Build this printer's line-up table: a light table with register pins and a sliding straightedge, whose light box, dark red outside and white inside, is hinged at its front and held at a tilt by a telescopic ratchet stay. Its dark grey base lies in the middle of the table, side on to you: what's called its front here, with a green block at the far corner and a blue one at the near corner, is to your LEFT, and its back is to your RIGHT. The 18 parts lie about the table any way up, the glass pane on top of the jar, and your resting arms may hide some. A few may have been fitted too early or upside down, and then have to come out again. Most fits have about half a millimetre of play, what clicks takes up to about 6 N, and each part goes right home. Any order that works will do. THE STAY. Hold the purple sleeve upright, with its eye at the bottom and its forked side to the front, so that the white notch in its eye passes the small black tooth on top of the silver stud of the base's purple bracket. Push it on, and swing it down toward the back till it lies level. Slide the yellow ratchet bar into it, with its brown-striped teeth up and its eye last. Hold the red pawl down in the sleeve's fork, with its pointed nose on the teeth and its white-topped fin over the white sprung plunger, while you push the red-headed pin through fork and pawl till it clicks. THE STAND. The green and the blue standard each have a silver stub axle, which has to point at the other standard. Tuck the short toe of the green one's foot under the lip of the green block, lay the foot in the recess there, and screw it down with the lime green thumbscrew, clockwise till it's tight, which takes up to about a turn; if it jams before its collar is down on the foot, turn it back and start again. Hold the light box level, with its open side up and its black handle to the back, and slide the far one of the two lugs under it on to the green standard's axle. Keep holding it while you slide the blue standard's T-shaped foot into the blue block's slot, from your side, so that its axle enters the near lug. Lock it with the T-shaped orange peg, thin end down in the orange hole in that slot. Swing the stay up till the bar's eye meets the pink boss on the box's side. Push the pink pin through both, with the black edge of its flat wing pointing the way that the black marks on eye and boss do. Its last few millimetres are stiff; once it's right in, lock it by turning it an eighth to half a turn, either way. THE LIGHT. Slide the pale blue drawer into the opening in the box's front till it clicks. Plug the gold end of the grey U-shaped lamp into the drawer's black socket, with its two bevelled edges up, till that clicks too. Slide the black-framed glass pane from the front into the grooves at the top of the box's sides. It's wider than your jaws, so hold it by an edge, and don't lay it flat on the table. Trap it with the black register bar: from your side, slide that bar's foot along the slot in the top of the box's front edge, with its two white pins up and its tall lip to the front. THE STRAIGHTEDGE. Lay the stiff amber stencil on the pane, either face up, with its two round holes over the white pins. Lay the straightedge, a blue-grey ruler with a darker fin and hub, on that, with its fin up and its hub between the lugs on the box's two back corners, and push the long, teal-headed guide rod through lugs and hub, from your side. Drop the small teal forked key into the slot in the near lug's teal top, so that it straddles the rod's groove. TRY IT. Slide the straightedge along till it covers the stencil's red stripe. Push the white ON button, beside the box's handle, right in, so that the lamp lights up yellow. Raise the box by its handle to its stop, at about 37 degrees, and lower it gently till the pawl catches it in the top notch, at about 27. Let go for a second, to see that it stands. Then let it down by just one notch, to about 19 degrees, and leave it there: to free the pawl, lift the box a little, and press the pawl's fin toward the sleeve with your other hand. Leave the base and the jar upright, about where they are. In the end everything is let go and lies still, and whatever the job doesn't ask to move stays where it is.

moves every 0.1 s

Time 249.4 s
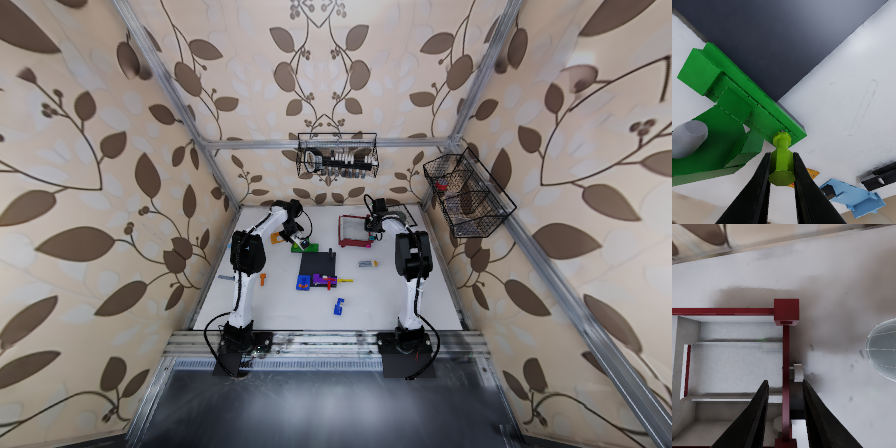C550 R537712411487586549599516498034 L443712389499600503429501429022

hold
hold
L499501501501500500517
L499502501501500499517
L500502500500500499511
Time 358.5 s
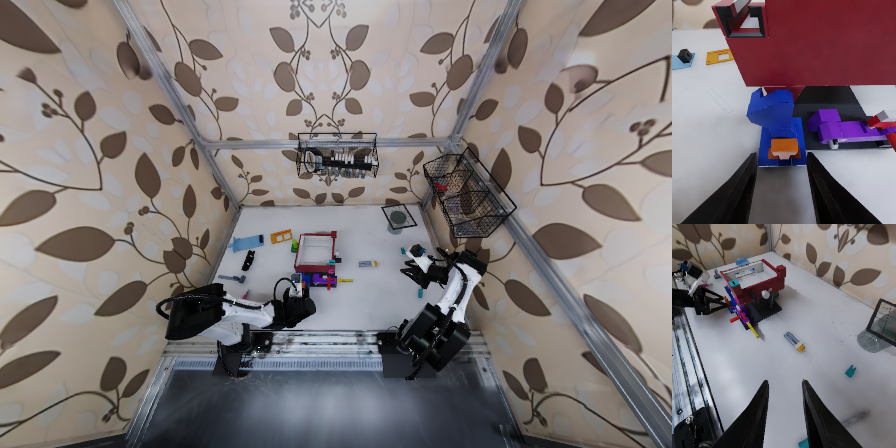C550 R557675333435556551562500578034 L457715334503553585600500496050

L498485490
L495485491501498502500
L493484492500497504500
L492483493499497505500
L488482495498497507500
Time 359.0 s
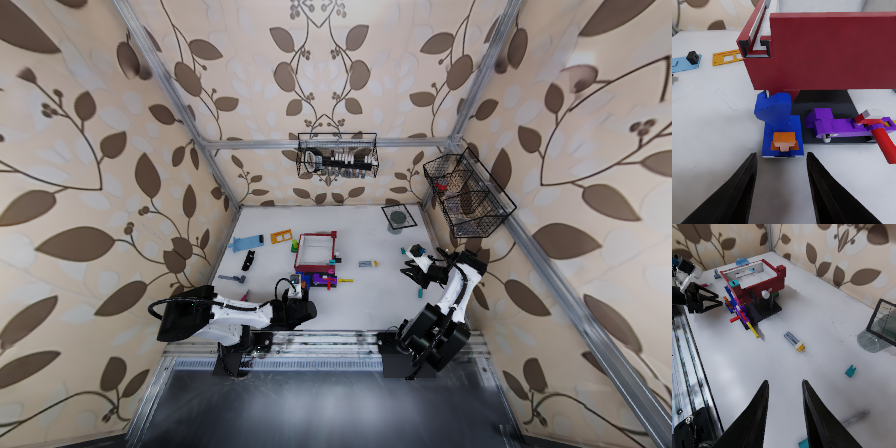C550 R557675333435556551562500578034 L456711332501554584600502498050

L485482495498497509500
L481479495496497512500
L479477495494497513500
L471471494490497517500
L464467492485497520500
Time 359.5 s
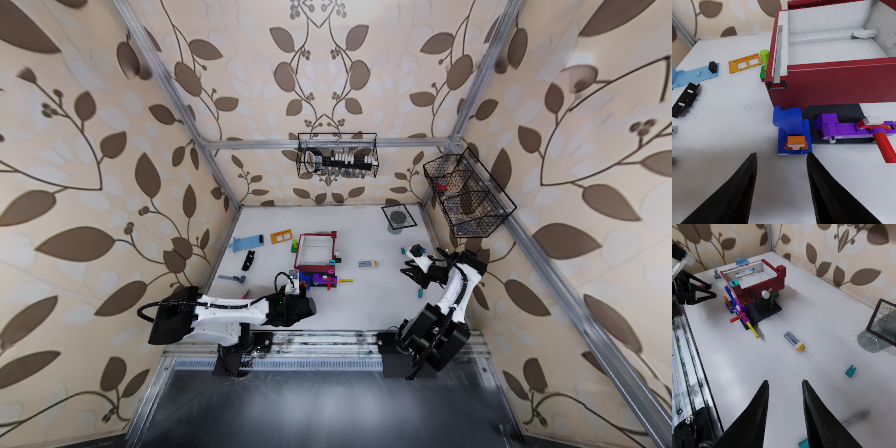C550 R557675333435556551562500578034 L453702331493559581599512500050

L448460489476496526500
L435456485469497531500
L424463481461500531500
L419473475456503529500
L424491472456506522500
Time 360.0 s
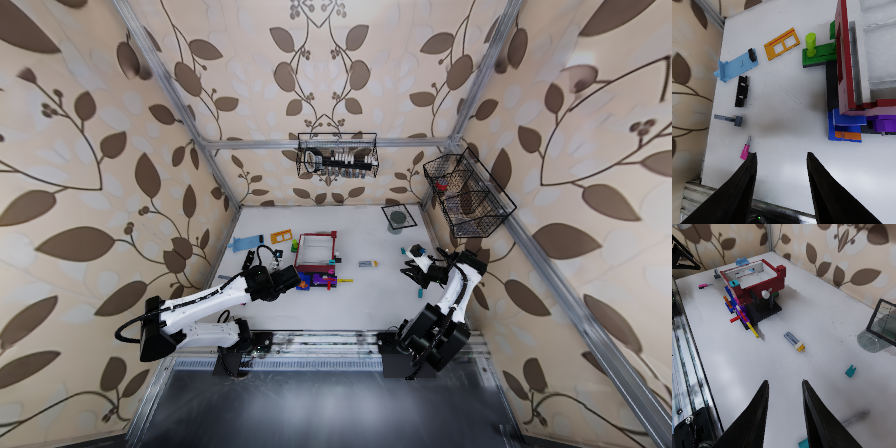C550 R557675333435556551562500578034 L431686332470578555594535501050

L436503470458509515500
L449514471463511507500
L460518475467512501500
L466524478472512496500
L471529480476513493500
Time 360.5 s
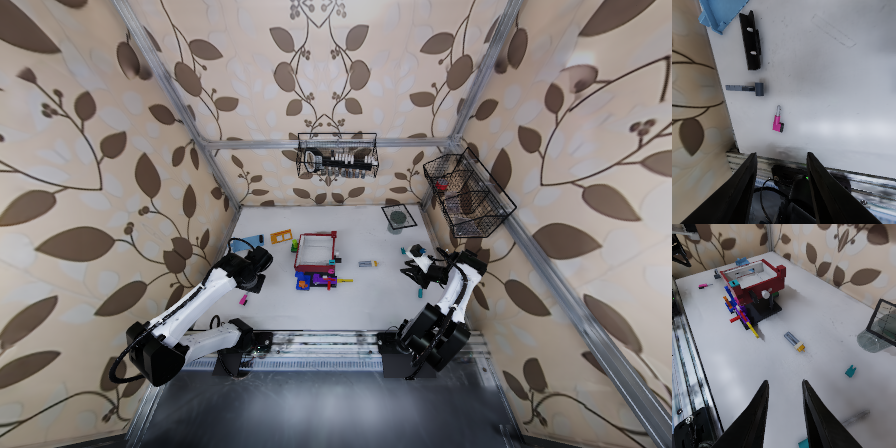C550 R557675333435556551562500578034 L409692326465592520592538486050

L475532484480513490500
L479532489485513488500
L482534493488513486500
L483536496491513485500
L483537498494512484500
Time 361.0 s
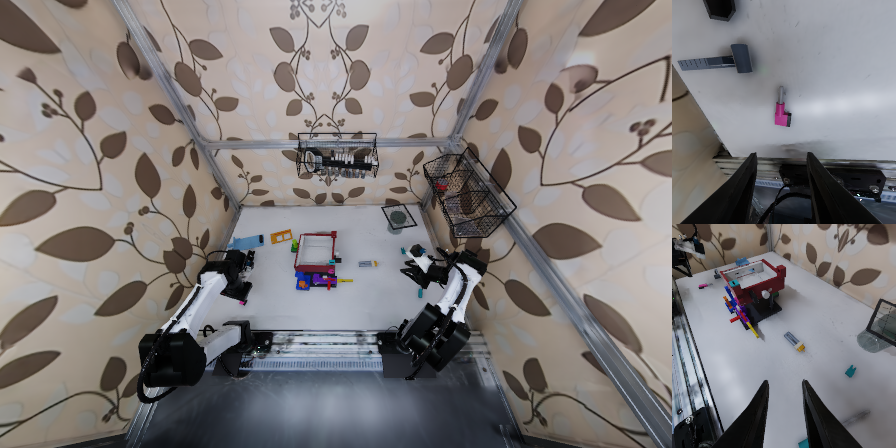C550 R557675333435556551562500578034 L395707320479598501595521477050

L483537500496512483500
L493524503499512487500
L502511507502511492500
L509501508504510495500
L508499504502506496500
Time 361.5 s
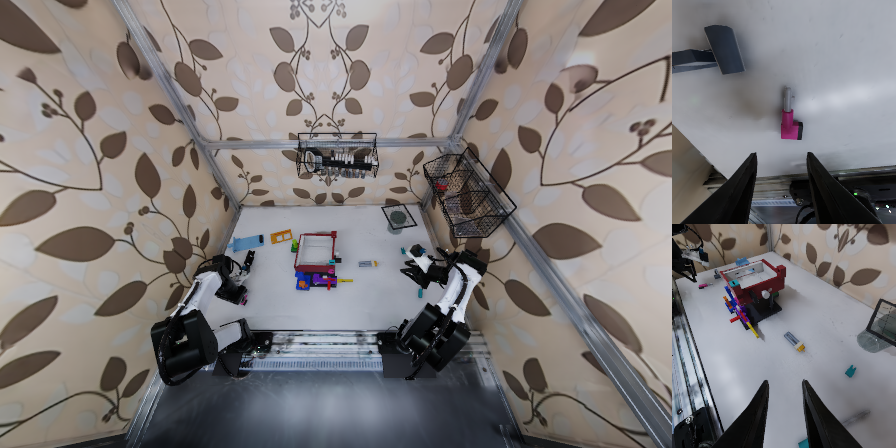C550 R557675333435556551562500578034 L390715321488599500595511471050

L508499500501504496500
L508499498500503497500
L507499497499501497500
L505499497
L503499498
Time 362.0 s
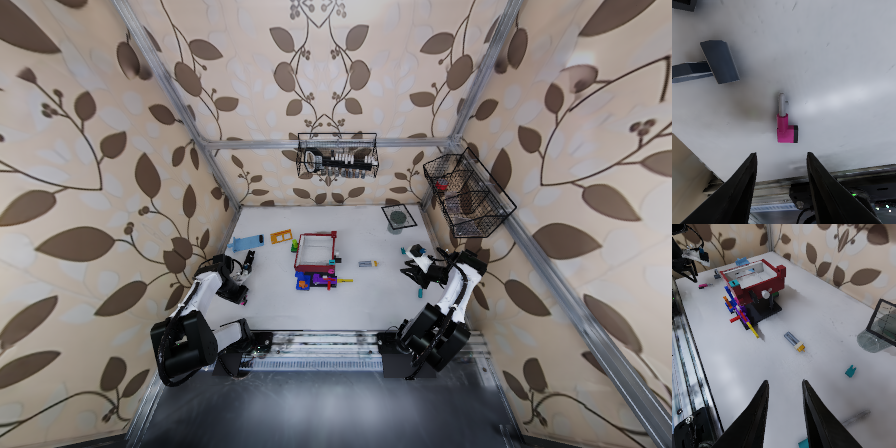C550 R557675333435556551562500578034 L392715321491600501594509468050

L502499498
L501499498
hold
hold
hold
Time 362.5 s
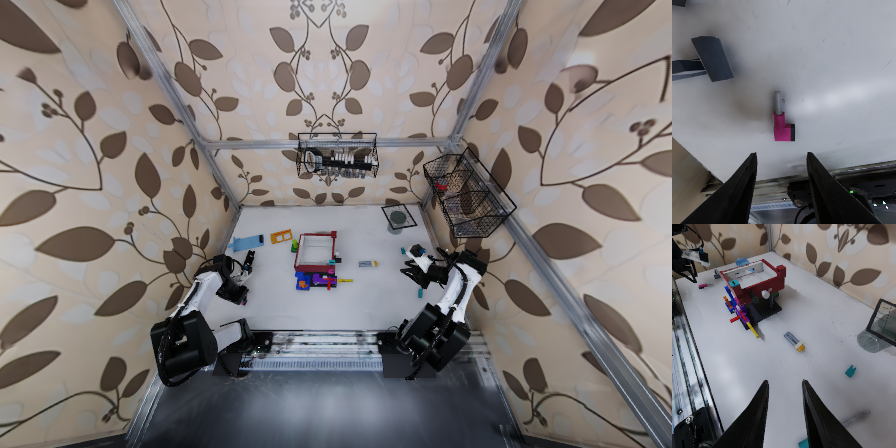C550 R557675333435556551562500578034 L392715321492600500594508467050

hold
hold
L499499501
hold
L499499501
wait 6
L499503500500500500486
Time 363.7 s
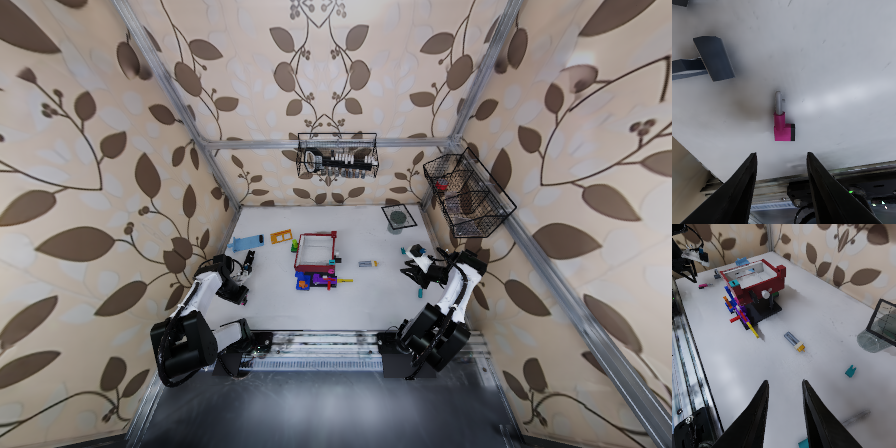C550 R557675333435556551562500578034 L392715321492600500594508468047

L500506498500501499486
L500512498500501499493
L500518498
L500522498
L499521499
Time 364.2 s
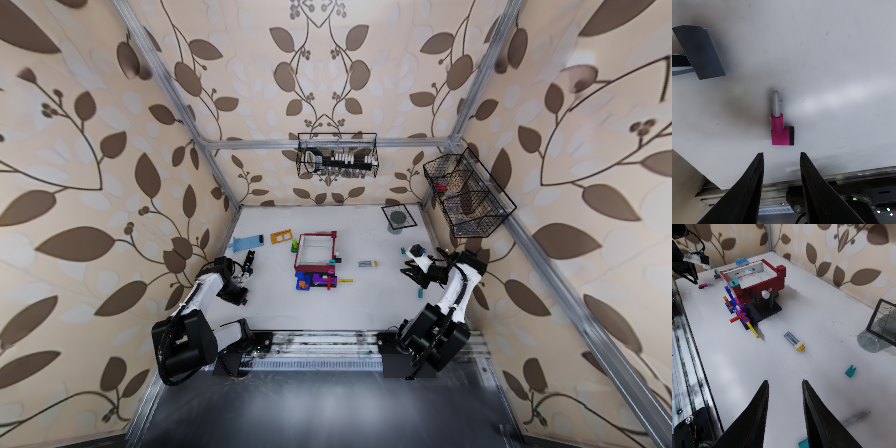C550 R557675333435556551562500578034 L392718320492600500594508468037

L499519500
L499515500
L500514500
L500514499
L500516498
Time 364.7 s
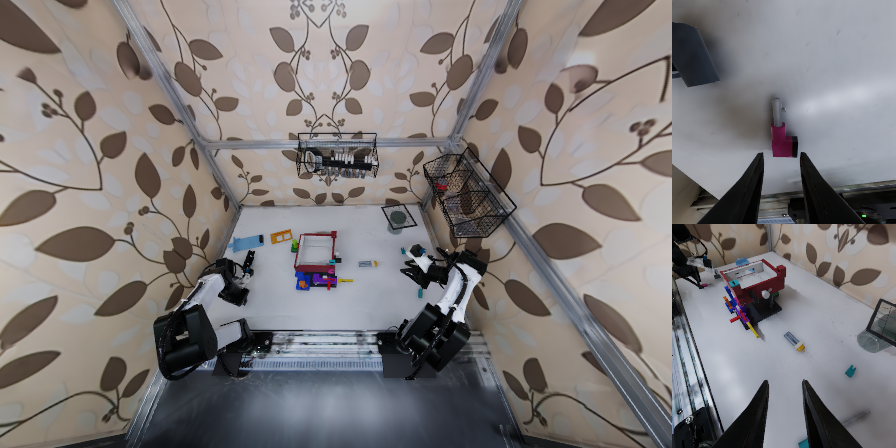C550 R557675333435556551562500578034 L392722321492600501594508468037

L500517497
L501514497
L501510498
L501508498
L501508497
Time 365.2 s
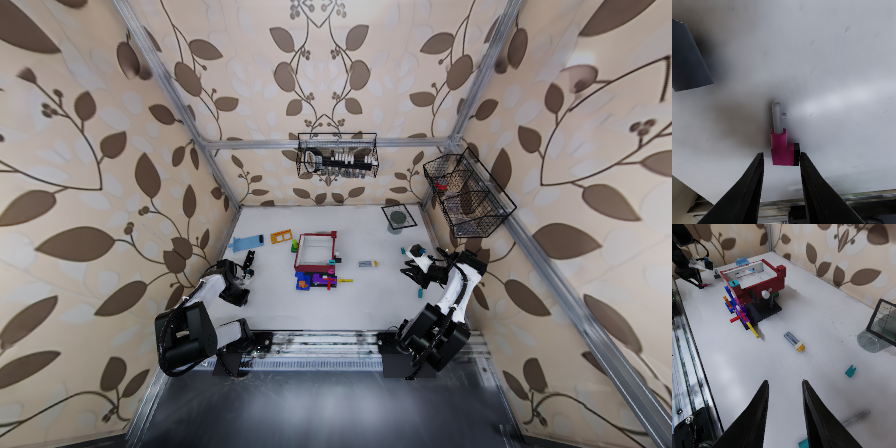C550 R557675333435556551562500578034 L392724321492600501594508468037

L501508496
L501508496
L502506496
L501503498
hold
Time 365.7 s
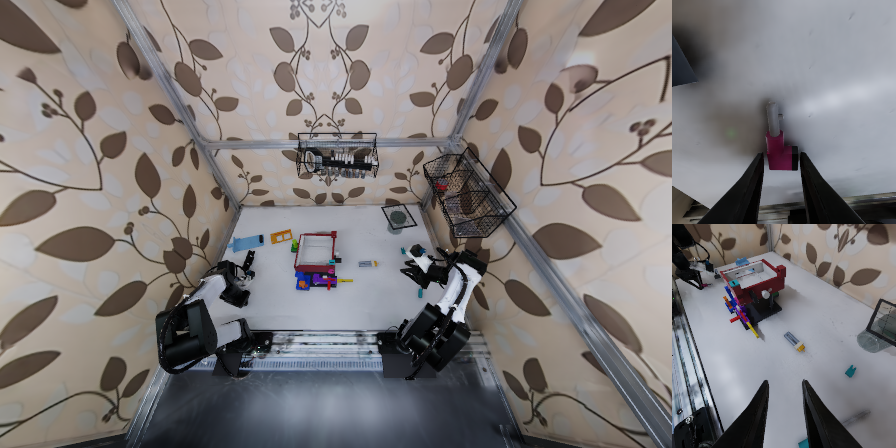C550 R557675333435556551562500578034 L392725320492600500594507467037

hold
hold
L501500499499499500464
L500500499499499500464
L500500499499499500474
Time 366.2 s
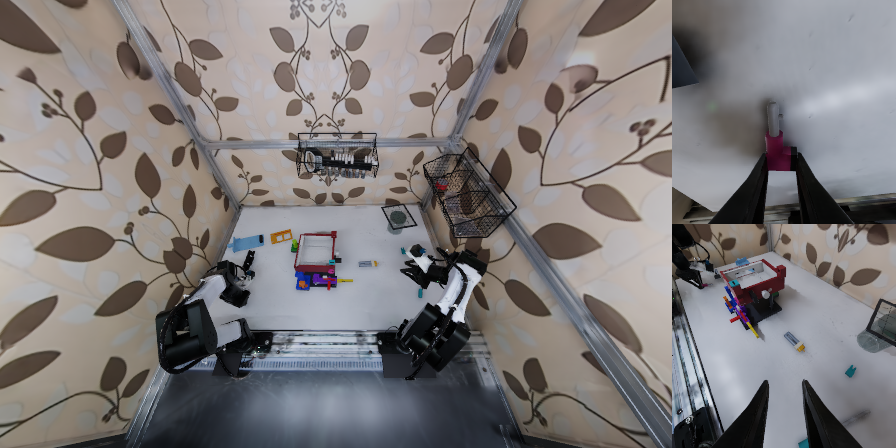C550 R557675333435556551562500578034 L392725320493600500594507467028

L500500500500500500474
L500500500500500500474
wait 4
R494486502496499501500 L500488500
R488473503493499501500 L500476500
R481453505488499501500 L509459505503504499490
R476444505484501501500 L517448510507508498490
R472439505485504499500 L538445515513517495490
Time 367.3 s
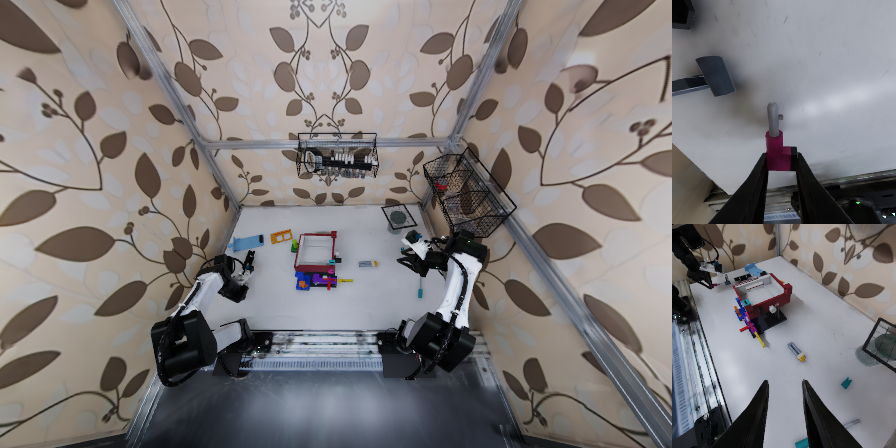C550 R550658336433559545557501582034 L394714324492599507592510462028

R470439504487506497500 L554448517516524492490
R469439505492509497500 L565451519518530490490
R469439508496511498500 L566452522520531488490
R471447512505513502500 L566452526521532488490
R473452517515515504500 L567451529523533487490
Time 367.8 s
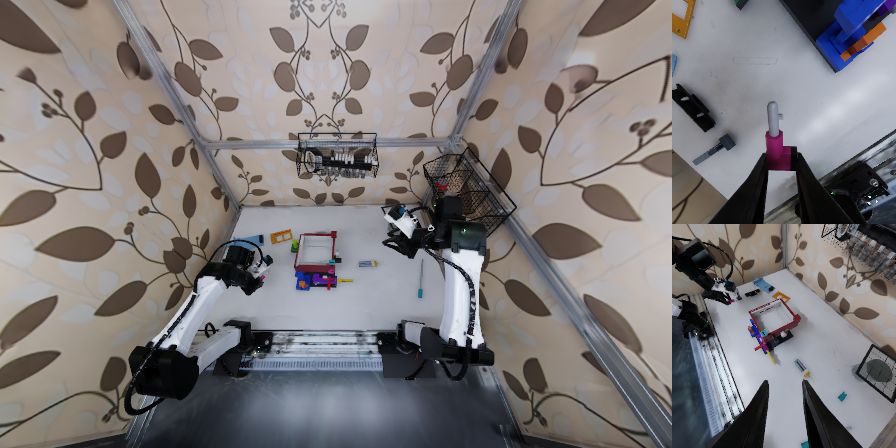C550 R533633337435561545557499582034 L419697331511595528570512430028

R475459522513516508500 L570450534527535487490
R474457525509515511500 L572448537530537486490
R467465532493517513500 L575449540531539485490
R457472535481519515500 L577449542533541484490
R449498536471521513500 L580449542535543483490
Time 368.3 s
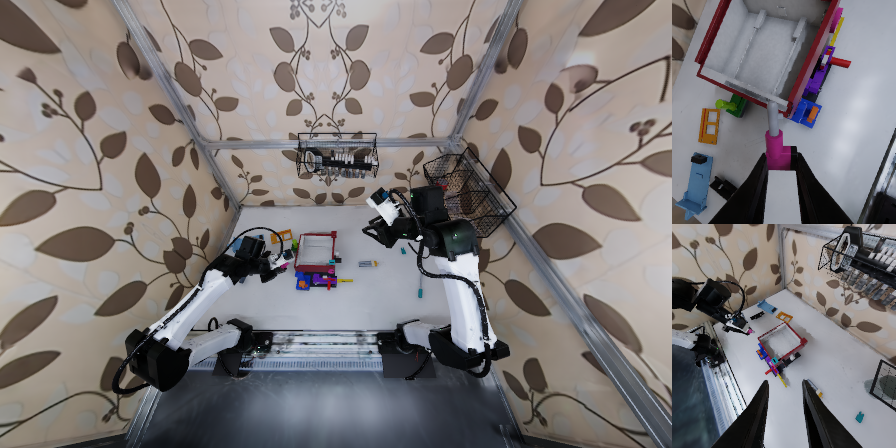C550 R515621340431556547562511577034 L444685342542582539534526410028

R448524536465525511500 L582447541537545482490
R454543532465526506500 L583445539539545481490
R460543528471527504500 L584444537540546479490
R473533525475523498500 L576446531537542480490
R483522523478518493500 L568448526535538480490
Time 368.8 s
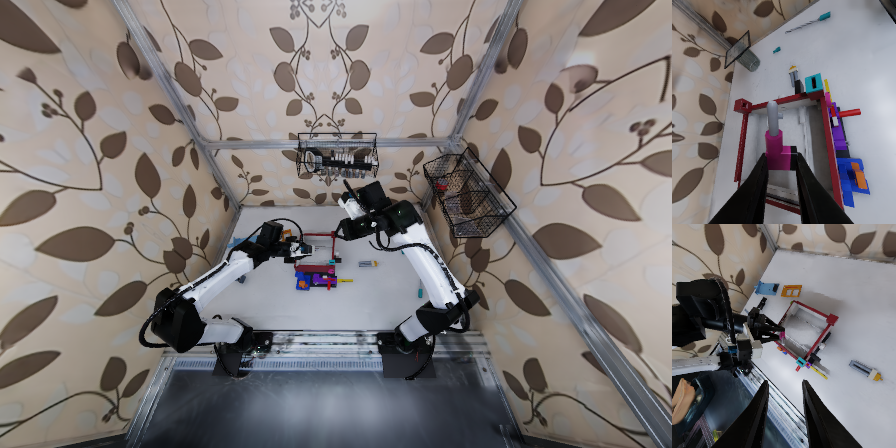C550 R496638348440574529576543549034 L472677356574560532495551414028

R488516520480515491500 L546455515527526484490
R490519512480513489500 L528462506520517488490
R488529505484512491500 L515468500514510491490
R485536506489512495500 L511473500511507493490
R491527506495510497500 L509476501509505494490
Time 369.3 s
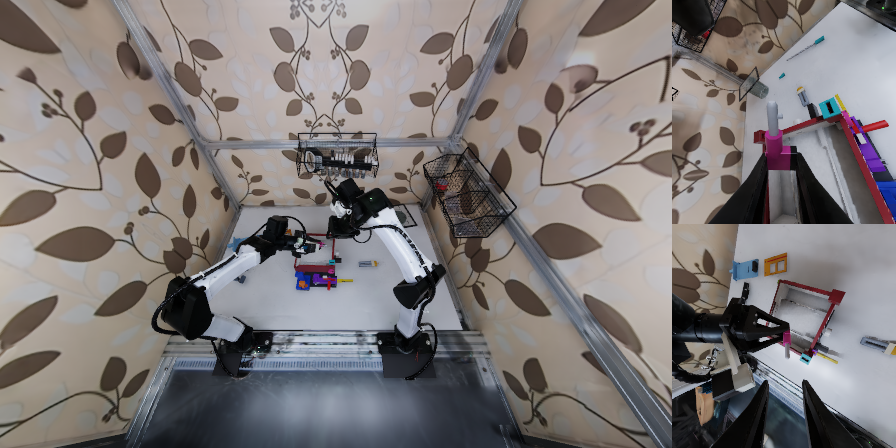C550 R490651351452587513586543528034 L479672359583549527487563424028

R494509511502508500500 L508478501508504495490
R496490514508506503500 L507481501507503496490
R497488513508504503500 L505487500505502497490
R498489511508503503500 L502493499
R498489510508503502500 L500497499
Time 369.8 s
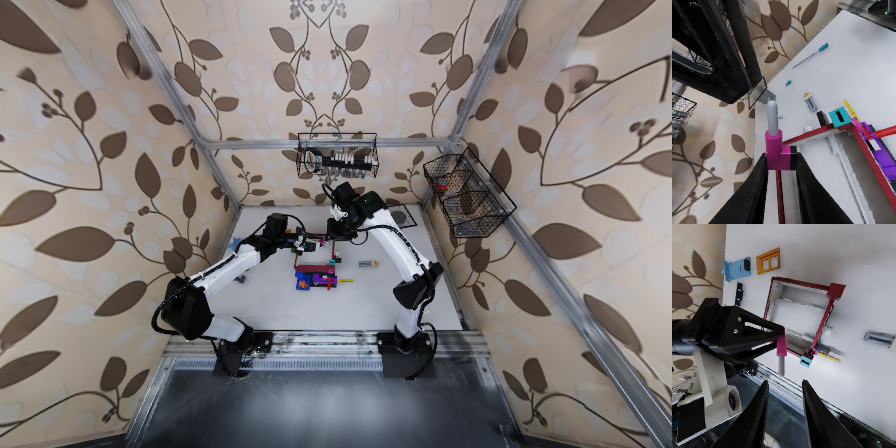C550 R489653352453587515587543523034 L481667360586544527487569428027

R499490508507502502500 L499498499
R500493505505501501500 L499499499
R500496503
hold
hold
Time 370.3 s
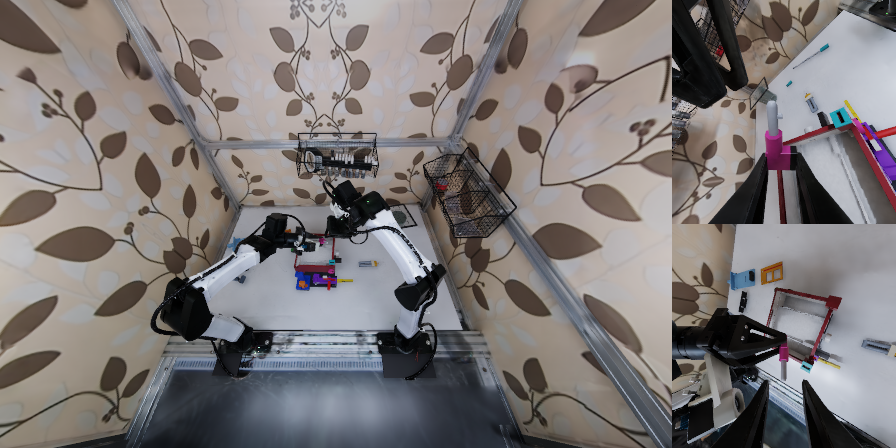C550 R488650354452585520587543524034 L481667359586543527488569429027

hold
L499502500
L499502500
R495508500500501500500 L499502500
R491515500501503501500 L499502500
R488520501501503501500 L499502500
R488517504502504501500 L499502500
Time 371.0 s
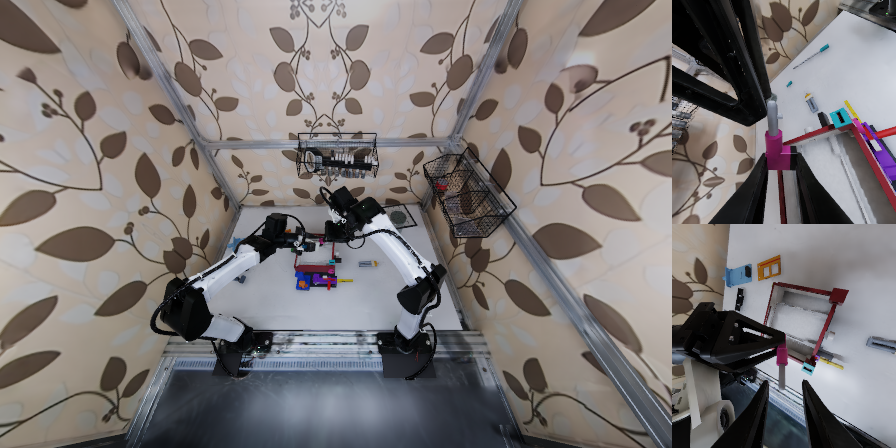C550 R486656353453586519587543523034 L481666359586543527488569429028

R491507508503503502500 L499502500
R492506508503503502500 L499502500
R494506507502502502500 L499502500
R494509505 L499502500
R496506504 L499502500
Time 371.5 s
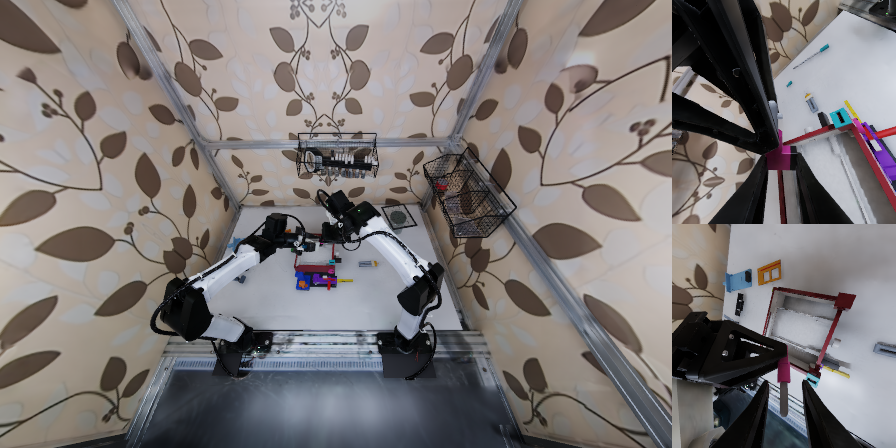C550 R483659355452585522587544522034 L481666359586543527488569429028

R496505503 L499502500
R496506503 L499502500
R495509503 L499502500
R495510503
R496509503
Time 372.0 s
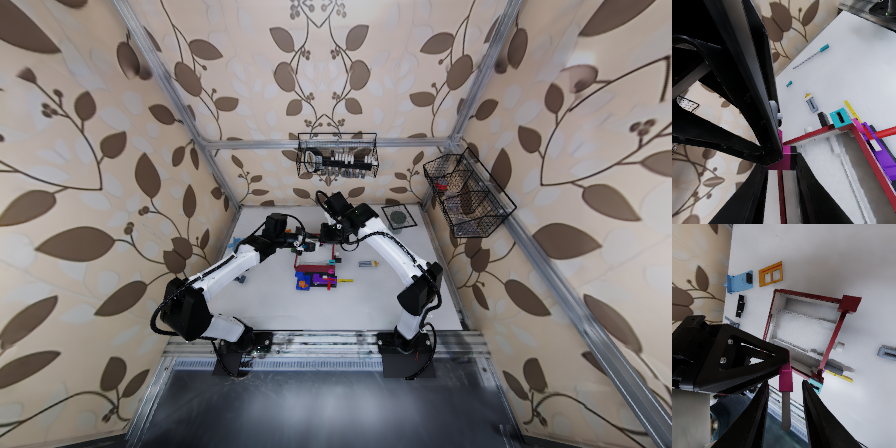C550 R482660355451584523587544523034 L481666359586543527488569429028

R497507502
R498506502
R499505501
R499506501
R500506501
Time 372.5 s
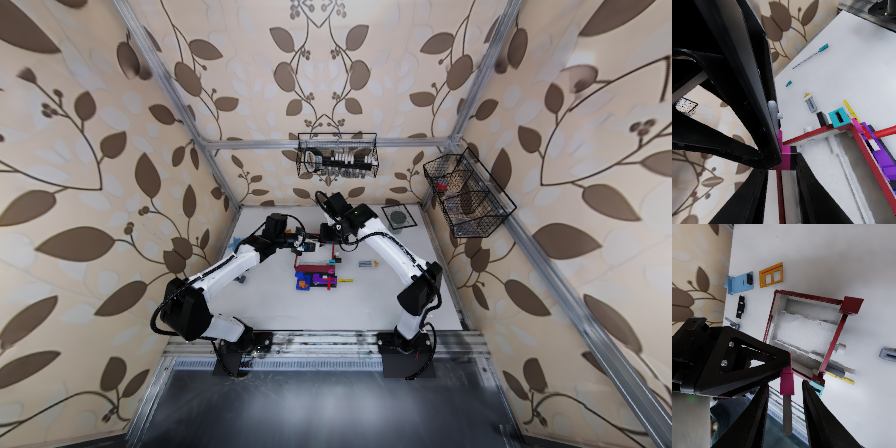C550 R481661356451584523587544522034 L481667359586544527487569429028

R500505501
R500504500
R500503500
R500503500
R499502500
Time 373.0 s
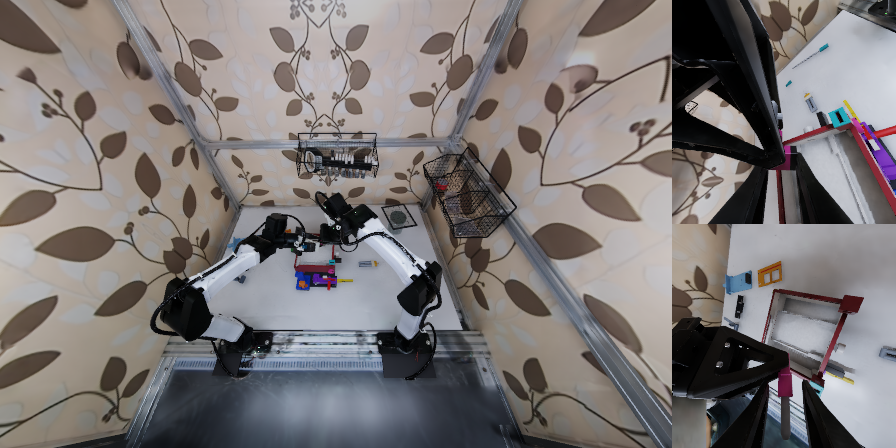C550 R481662356451584523587544522034 L481667359586544527487569429028

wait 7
R500501501500500499466
R500501501500500499466
R500500500500500500487
R501500500500500500488
R501500500500500499488
hold
hold
hold
hold
R501493493504491502490 L500500500500500500518
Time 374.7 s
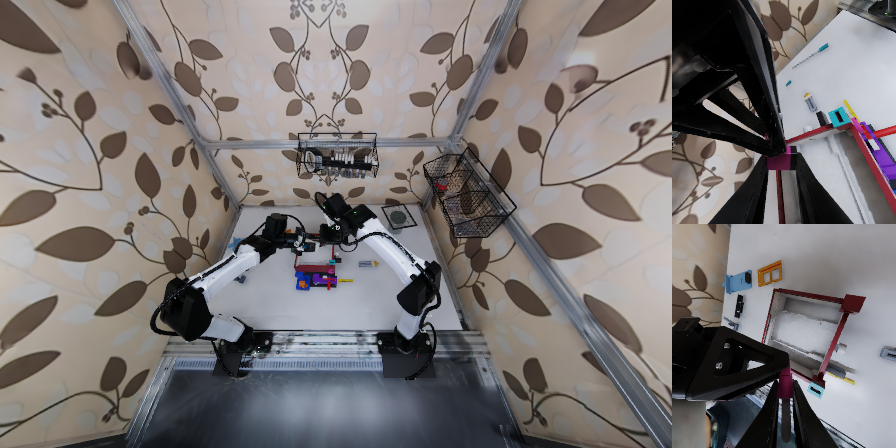C550 R481662356451584523587544522013 L481667359586544527487569428028

R500486486509482505490 L499501501500500501518
R500476475515469509490 L499501501500500501516
R500464467521461514490
R499452462526456518490 L489495498
R497449458529453520490 L479489496
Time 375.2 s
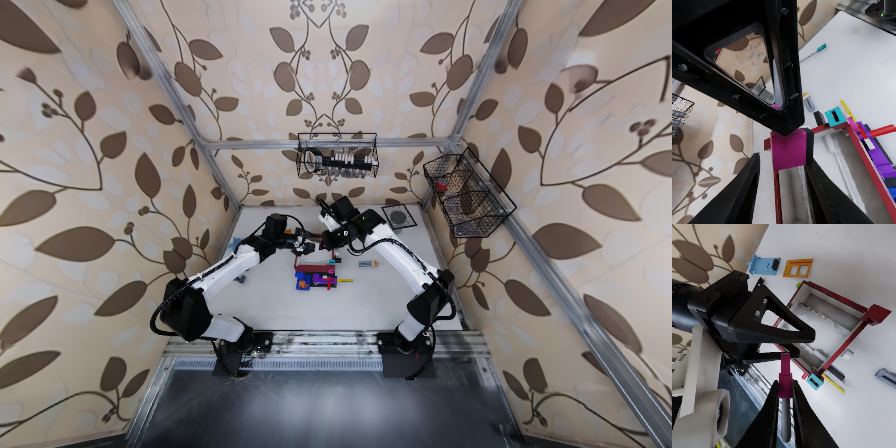C550 R482657346439578517570542558013 L480667359585545527487568428044

R496451460532454521490 L469477492497498499500
R496454463534455521490 L466469486493497497500
R496458466534459521490 L478453479480492491500
R497458468533462521490 L489440475468486485500
R498468476524473516490 L497435473457482480500
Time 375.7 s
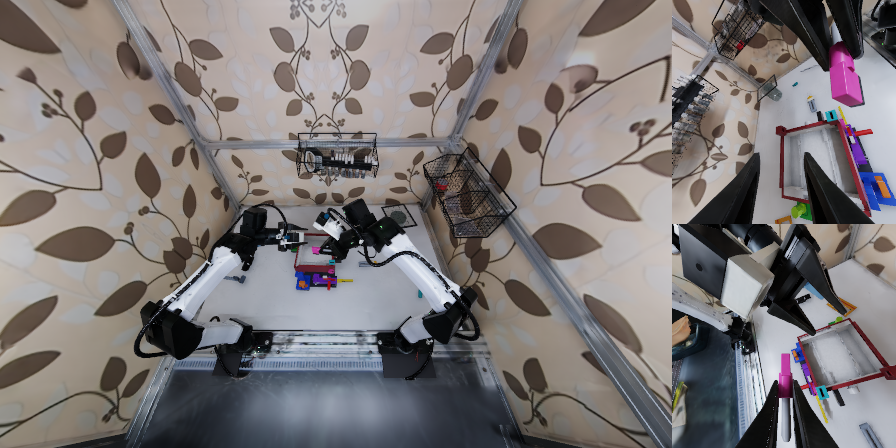C550 R482646334420560507527525593013 L469649355585541533503558419044

R498475484516482512490 L499437474451479478500
R499483490510490509490 L501448475446479477500
R500486492506493507490 L502456476444480476500
R501487493504495507490 L501467478444480475500
R502487493504495506490 L501472479444480474500
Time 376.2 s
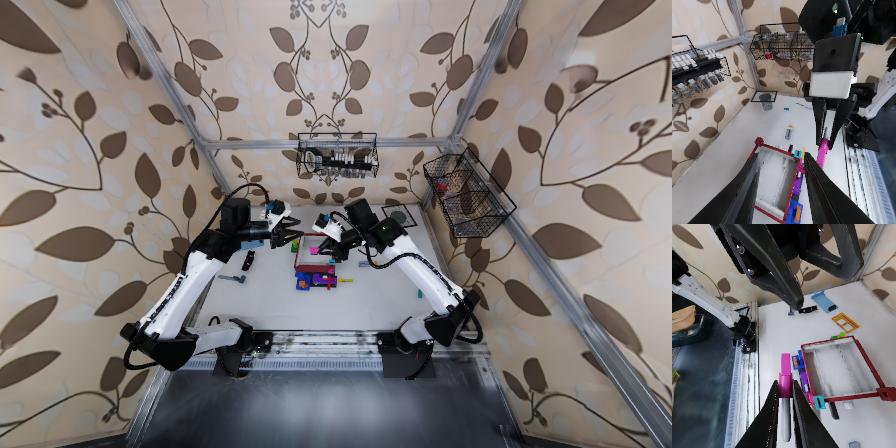C550 R482643332417555504516518597013 L469628346588534533535499406044

R502488494503497505490 L501480481445480473500
R502491496502498504490 L501485483446481472500
R500496498 L501497486447482472500
L502504489448483471500
R500502501 L503512491449484470500
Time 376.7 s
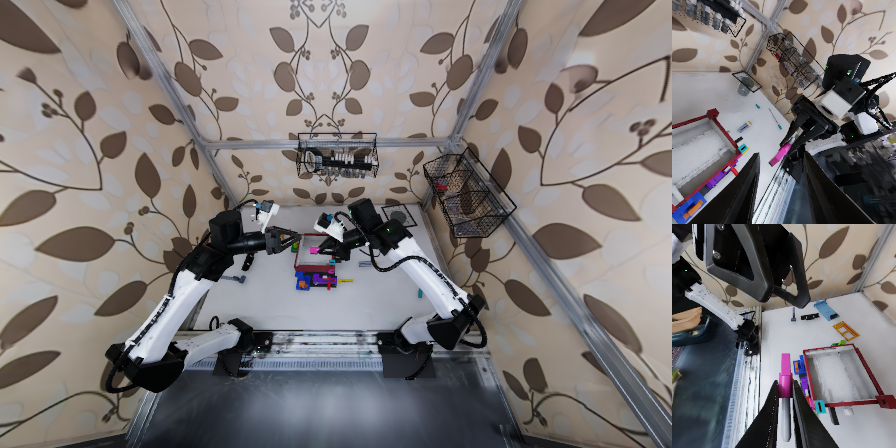C550 R482640330414551503512516598013 L468627336591527533542432440044

R500502501 L503515492451485469500
R500502501 L502518492452487468500
R500502501 L502519493453488467500
R500502501 L502517494457490468500
R500502501 L503515494461492469500
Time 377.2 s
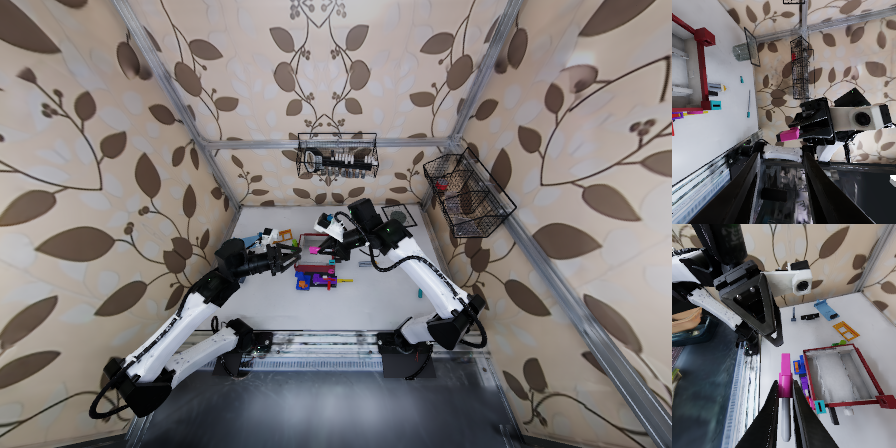C550 R482640330414551503512516598013 L468642330593517533518402500044

R500502501 L503501499475494477500
R500502501 L502491502487496484500
R500502501 L502483505497497490500
L502487505501498494500
L502492504502498497500
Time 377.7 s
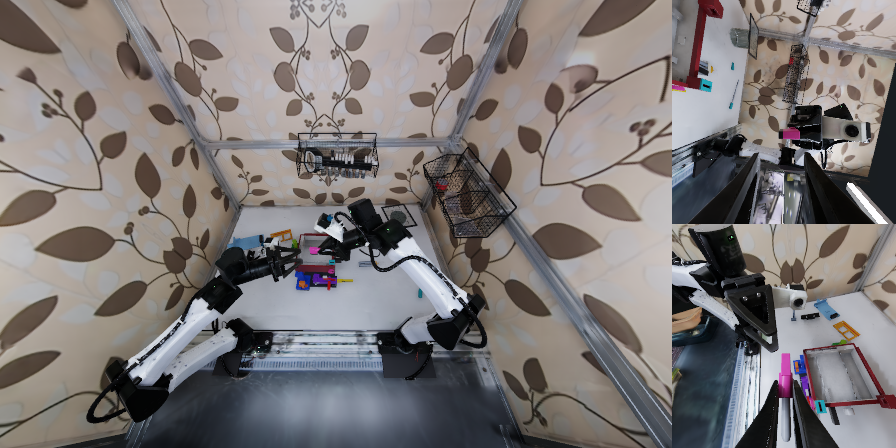C550 R482641330414551502513516598013 L468643329593509535502402518044

L502494503502499498500
L501497503
L501498503
hold
hold
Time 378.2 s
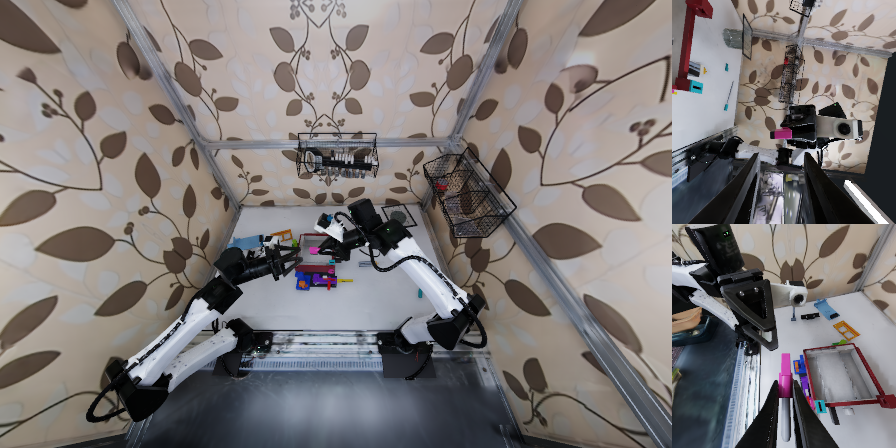C550 R482641330414551503513516598013 L468640329593506536500401516044

hold
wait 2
L509502503499500500500
L517503505498499500500
L517502505
L514499507
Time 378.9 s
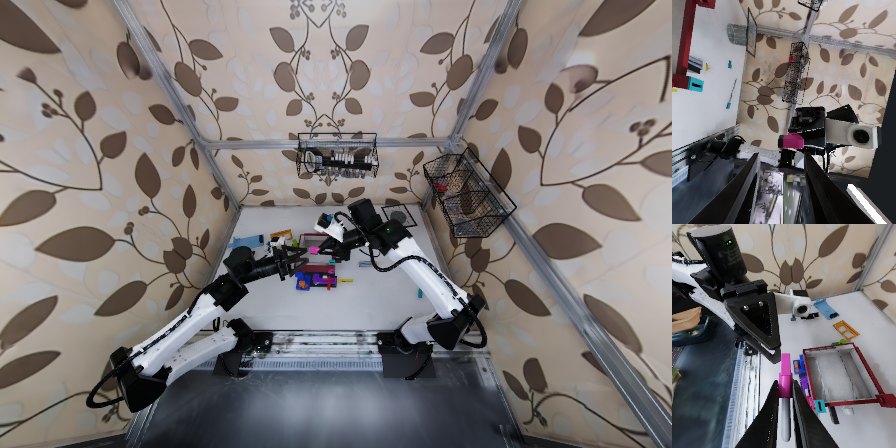C550 R482641330414552503513516598013 L474644331593509535502402519044

L510494509500497498500
L510490506502498497500
L508489504502499497500
R499499498 L508489502502500497500
R497499496 L509488501502501497500
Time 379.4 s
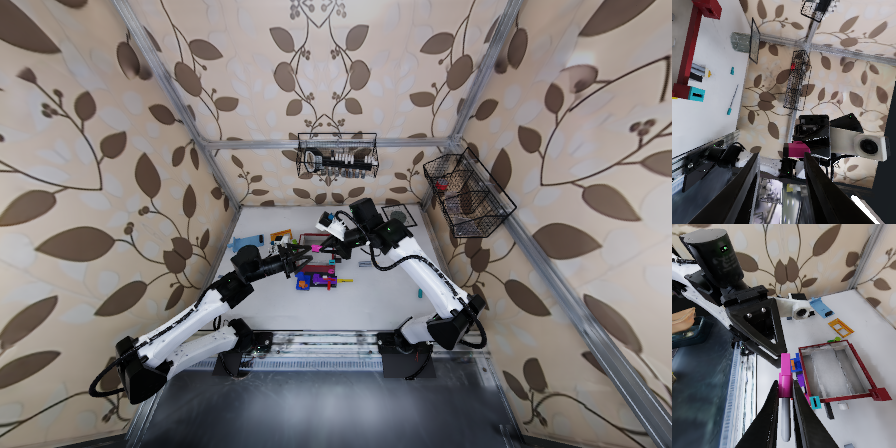C550 R484641333415553506517515597013 L476645334592510539502402520044

R497498495499497501490 L511488501502502497500
R496498494499497501490 L513486500502503497500
R496498493499496501490 L514484499503503496500
R495497491499495502490 L513483497503504496500
R493496488499494502490 L511482494504505496500
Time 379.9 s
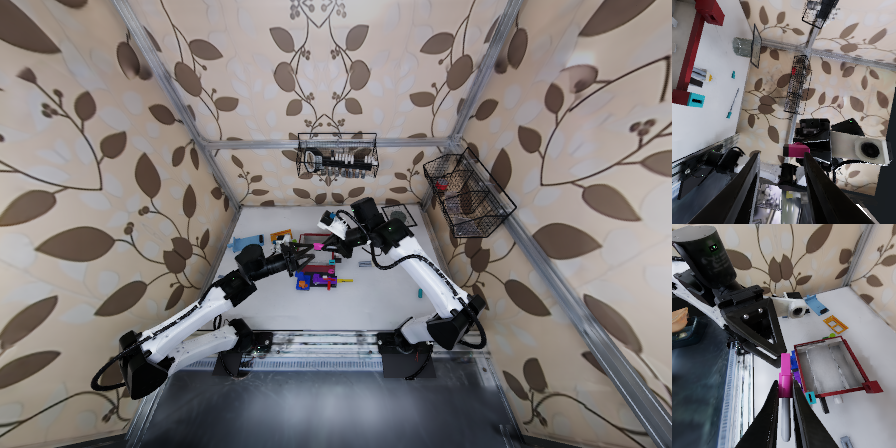C550 R485642335416554509520515597013 L477646336590511541502402521044

R492495487499493503490 L509481493504505496500
R491495486499493503490 L509481492504506495500
R491495486498493503490 L509481492504506495500
R491495486498493503490 L509481492504506495500
R491495486499493503490 L509481491504506495500
R491495486499493503490 L509481491504506495500
R491495486499493503490 L509481491504506496500
R491495486499493503490 L501481489504506496500
R491495486499492503490 L494481485504506496500
R491495486499492503490 L489483484503506496500
R492495487499493503490 L485485483503505497500
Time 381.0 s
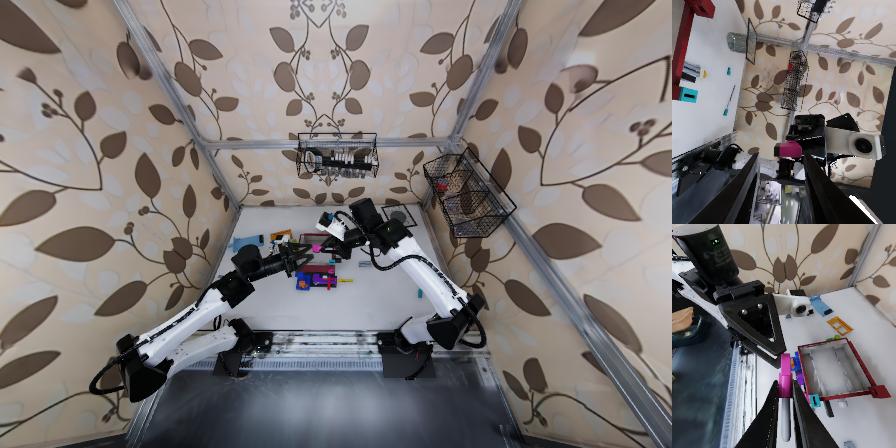C550 R483642332415553505516516597013 L476643334592507539499402519044

R496495493500496502490 L485493487501504499500
R502496502 L491502491499503501500
R503497504 L493508493497503502500
R503498505 L494510494497503503500
R503498504 L491509494497502503500
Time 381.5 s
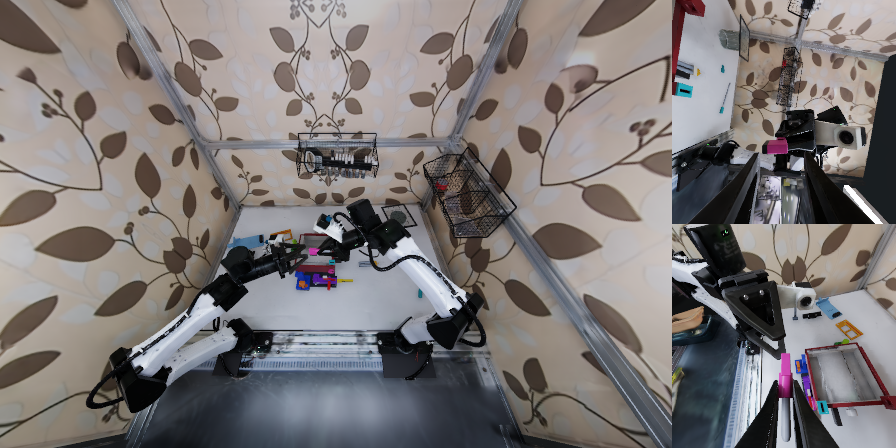C550 R482641330414552501512518598013 L472640332592504538498401517044

R503498504 L491507493497502502500
R502498503 L491507492498502502500
R502498503 L493508494498502502500
R502500502 L496509495497502503500
R502501502 L498509497497502503500
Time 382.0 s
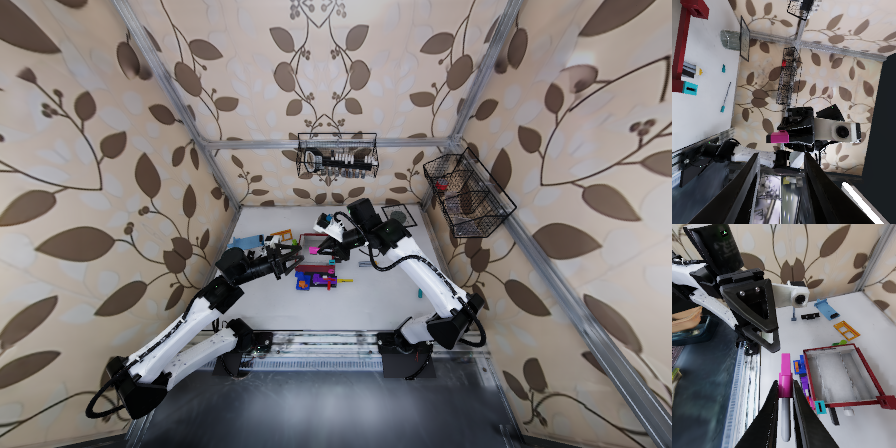C550 R482641330414552502512516598013 L469640330593504538498401517044

L499509497497501503500
L499507497
L499506498
L499504498
L499503498
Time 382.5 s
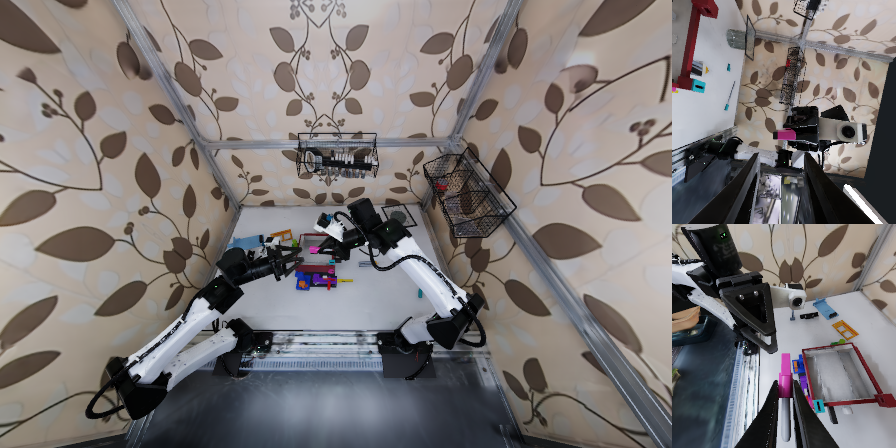C550 R482641331415552503513516598013 L469642330593507537500402519044

hold
hold
hold
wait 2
L503498501500499503500
L505495502500498507500
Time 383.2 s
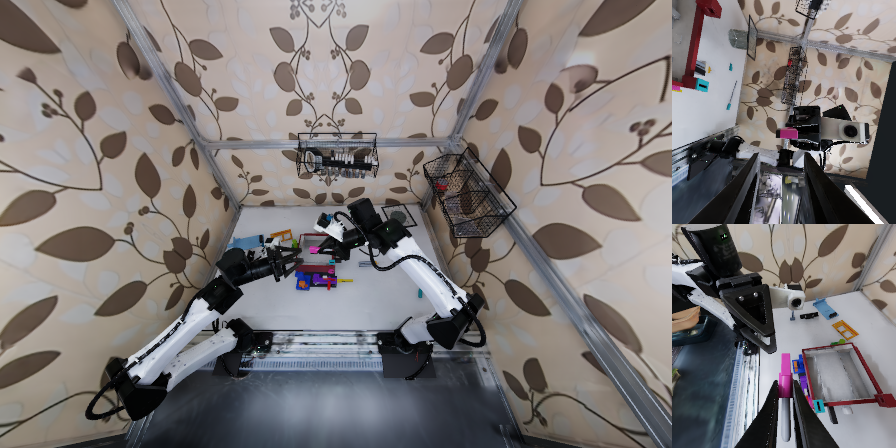C550 R482641331415552503513516598013 L469642329593509537502402519044

L511494505500497506500
L516492507502498503500
L513500508501498502500
L512499510501497501500
L511493509502497499500
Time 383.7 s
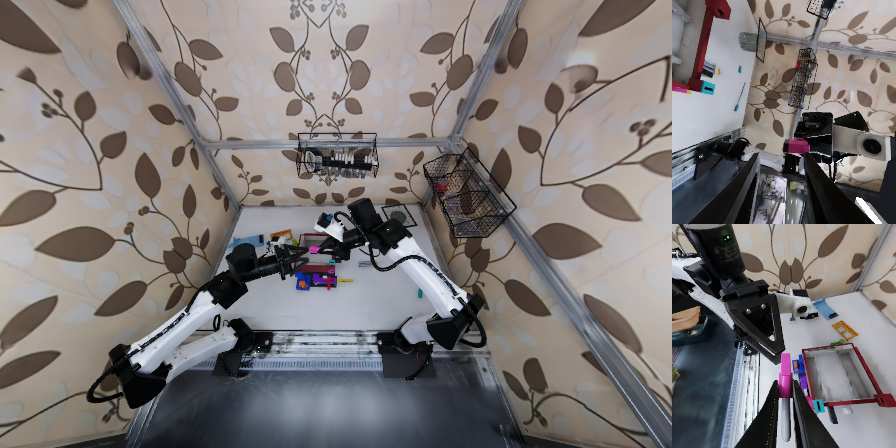C550 R483641331415552503513516598013 L474645331591517537509403522044

L512488507504498497500
L509485506504498496500
R498500498 L510484505504499496500
R497499497 L511484504504500496500
R497499496 L513484504504500496500
